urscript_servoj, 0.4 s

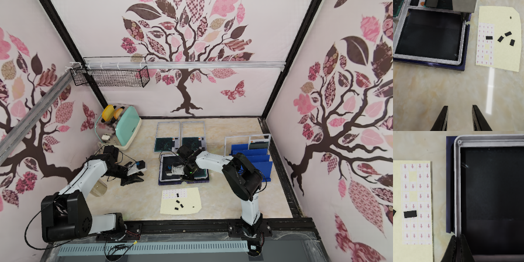R joints 45 110 71 -36 -19 -45, 242 19 42, -6 41 -91, 100 6 -4, 5. L joints 7 77 49 -59 38 85, 222 224 111, 10 -60 -79, -98 -18 1, 28. Camera -127 -62 892, 64 0 -77, -2 -100 -1
servoj([0.7837, 1.9147, 1.2373, -0.6209, -0.3387, -0.7791]) # right
rq_move(241) # right
servoj([0.1190, 1.3470, 0.8505, -1.0371, 0.6557, 1.4833]) # left
rq_move(177) # left

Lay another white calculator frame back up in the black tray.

servoj([0.7797, 1.8947, 1.2354, -0.6314, -0.3449, -0.7707]) # right
rq_move(255) # right
rq_move(176) # left
